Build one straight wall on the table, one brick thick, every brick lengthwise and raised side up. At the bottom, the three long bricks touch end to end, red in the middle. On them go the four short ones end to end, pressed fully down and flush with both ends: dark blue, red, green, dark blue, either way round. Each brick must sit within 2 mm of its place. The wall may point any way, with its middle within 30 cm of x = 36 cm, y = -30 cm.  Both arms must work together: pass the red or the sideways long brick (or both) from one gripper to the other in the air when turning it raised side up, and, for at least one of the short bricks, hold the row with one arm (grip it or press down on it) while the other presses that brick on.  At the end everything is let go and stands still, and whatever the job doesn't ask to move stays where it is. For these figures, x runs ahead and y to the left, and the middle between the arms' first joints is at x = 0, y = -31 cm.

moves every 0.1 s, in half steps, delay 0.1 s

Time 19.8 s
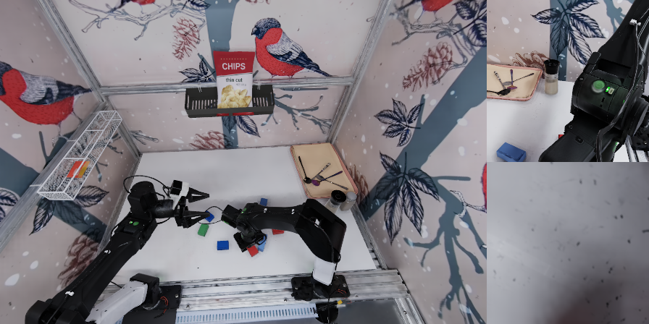C549 R504716323499600500586501552047 L471645331599506514514493401067

hold
R500500500500500500473 L502498499496502501500
R500500500500500500473 L503494500492502499500
R500500500500500500485 L509486498480506501500
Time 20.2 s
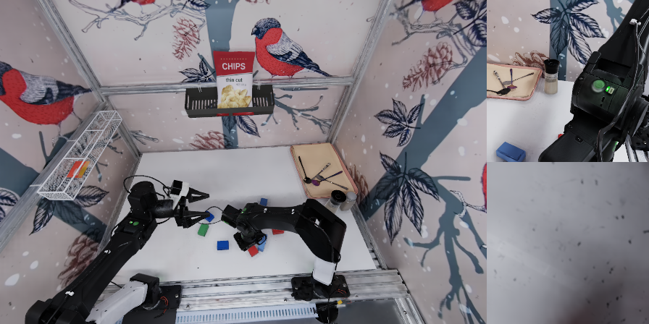C549 R504716323499600500585501552033 L471646331599506514514491401067

R500500500500500500489 L512472495473510499500
R500500500500500500489 L513464491465512499500
R500500500500500500489 L517468486460514500500
R500494500 L515478484463514500500
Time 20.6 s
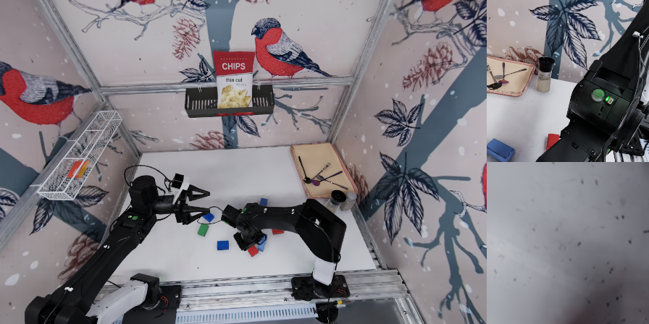C549 R504716323499600500585501552031 L472642332599508511512480403067

R500488500 L513482484469512501500
R500470500 L508490485479508500500
R498452501 L507492486489508499500
R495424504501502507490 L506492489494506500500
